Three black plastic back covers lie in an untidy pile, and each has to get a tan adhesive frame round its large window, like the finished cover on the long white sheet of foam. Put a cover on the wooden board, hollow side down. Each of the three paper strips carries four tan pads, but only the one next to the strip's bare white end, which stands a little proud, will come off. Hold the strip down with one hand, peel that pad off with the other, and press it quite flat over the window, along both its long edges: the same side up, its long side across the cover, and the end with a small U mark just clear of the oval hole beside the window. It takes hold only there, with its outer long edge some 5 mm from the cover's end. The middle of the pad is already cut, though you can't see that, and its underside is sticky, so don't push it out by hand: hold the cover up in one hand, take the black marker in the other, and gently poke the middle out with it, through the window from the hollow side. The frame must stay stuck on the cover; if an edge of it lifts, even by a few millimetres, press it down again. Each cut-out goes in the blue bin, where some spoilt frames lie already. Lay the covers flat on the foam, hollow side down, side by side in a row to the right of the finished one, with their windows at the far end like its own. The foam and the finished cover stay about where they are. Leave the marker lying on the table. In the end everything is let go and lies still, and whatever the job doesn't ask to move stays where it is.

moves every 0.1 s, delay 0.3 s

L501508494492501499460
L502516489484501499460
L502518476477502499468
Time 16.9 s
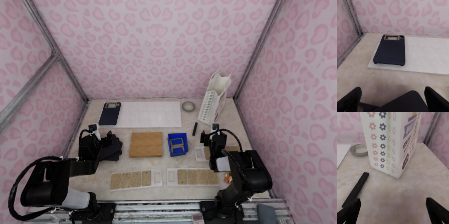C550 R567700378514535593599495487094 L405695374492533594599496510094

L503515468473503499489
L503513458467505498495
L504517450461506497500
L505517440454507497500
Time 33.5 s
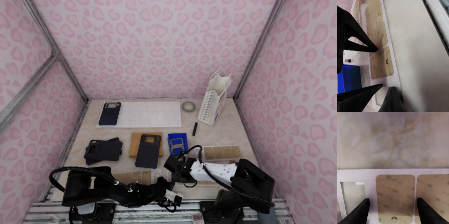C550 R520720319500598522600501497068 L508719309567560544481571432000

R503504499 L490512499499500506500
R503504499 L491512499499500506500
R503504499 L492510499499500505500
R503504499 L492510499499500505500
R503504499 L492510499499500505500
R503504499 L492509499499500505500
R503504499 L492510499499500505500
R503504499 L492510499499500505500
R503504499 L493510499499500505500
R503504499 L493509498499500505500
R503504499 L493509498499500505500
R503504499 L492509499499500505500
R503504499 L492510499499500505500
R503504499500500499478 L492510499499500505500
R503504499500500499478 L493509498499500505500
R500502499500500500487 L493510499499500505500
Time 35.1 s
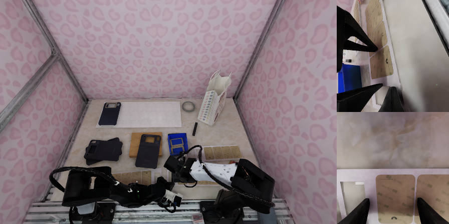C550 R520720319500598522600501497068 L508719309567560545481571433000

R500501498499500500495 L492510499499500505500
R499501498499500500495 L492509499499500505500
R500501498499500500495 L493509499499500505500
R500501498499500500505 L493509498499500505500
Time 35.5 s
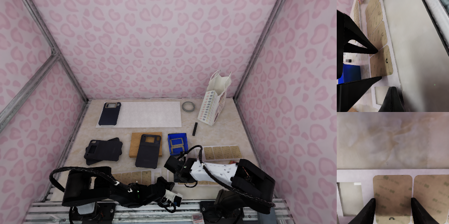C550 R521720319501597523600500497051 L508719309567560545481571433000

L493510499499500505500
R500500498 L493510499499500505500
R500500498 L492509499499500505500
R501495497498500499500 L493510498499500505500
R502489496 L493509499499500505500
R500479496498501498500 L492509499499500505500
R499469495498501498500 L492509499499500505500
R496460496498501498500 L492510498498500506500
R494455496 L492511498498500507500
R490464500500501501500 L489508497497500509500
R487473505503501504500 L487504496497500512500
R490483505503501504500 L490494497498500507500
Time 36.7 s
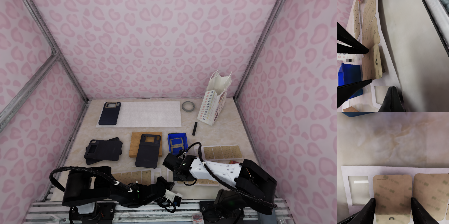C550 R519712319503598520600498497051 L508719309566560545481572433000

R492486505503501503500 L496485497499500501500
R492486505503501503500 L500485499
R492486505503501503500 L504485500500500496500
R492486505503501503500 L506486500500500495500
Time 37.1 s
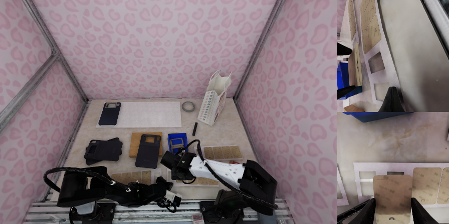C550 R518709319502598519600498497051 L505719308561565544476569432000

R492487505503501503500 L507486500500500494500
R493489505503500503500 L508485500500500494500
R497493503503500502500 L508485500500500494500
R500495502 L508486500500500494500
